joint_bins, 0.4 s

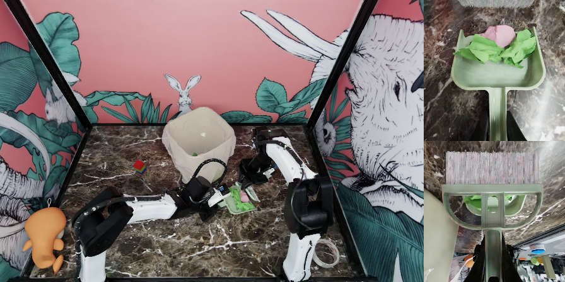R joints 10 110 94 -79 -26 74, 322 -174 134, -16 42 -89, -92 -40 -2, 18. L joints -50 113 62 0 9 13, 282 -82 30, 26 -60 -76, -92 -40 0, 18. Camera -104 -57 912, 63 -1 -78, -1 -100 0

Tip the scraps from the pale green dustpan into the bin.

104 102 105 127 145 102 10 129 124 123 134 130 128 13
